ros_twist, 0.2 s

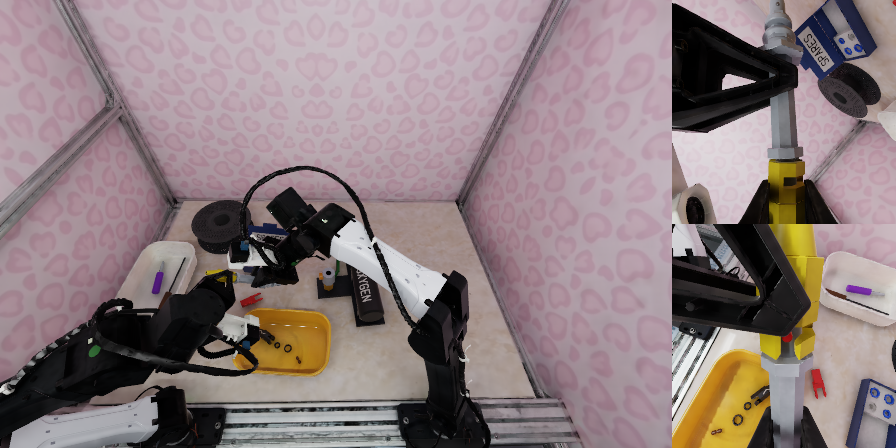R 235 123 261, -16 71 -68, 95 30 9, 17. L 205 175 313, 91 -10 -40, -23 69 -68, 23. Camera -105 -28 828, 66 -4 -75, -2 -100 3

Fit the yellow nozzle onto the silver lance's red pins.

right_twist: {linear: {x: -0.002, y: 0.001, z: 0.000}, angular: {x: 0.00, y: 0.00, z: 0.00}}
right_gripper: {position: 0.000}
left_twist: {linear: {x: -0.004, y: 0.016, z: -0.002}, angular: {x: 0.02, y: -0.01, z: 0.05}}
left_gripper: {position: 0.035}
